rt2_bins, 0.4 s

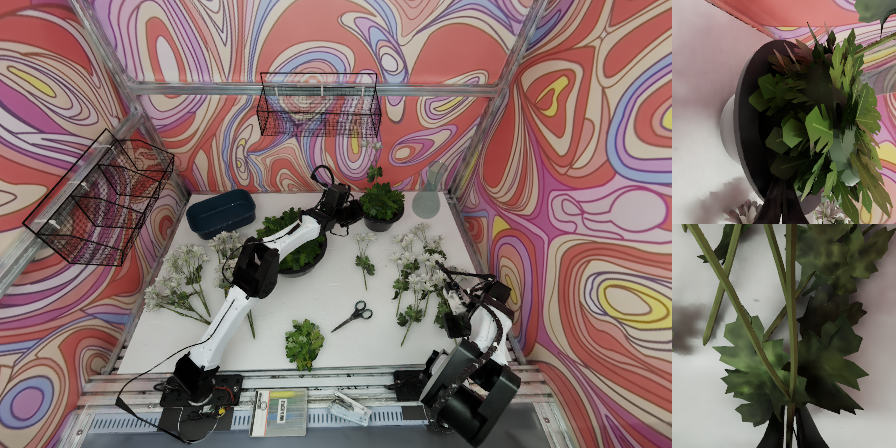R 146 -393 28, 26 3 -97, 11 -99 0, 4. L 539 -159 101, 51 -71 -48, -14 -63 77, 3. Camera -145 -34 857, 64 -2 -77, -2 -100 1

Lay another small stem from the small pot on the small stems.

0 128 128 129 127 126 128 194 128 128 128 128 128 128 244
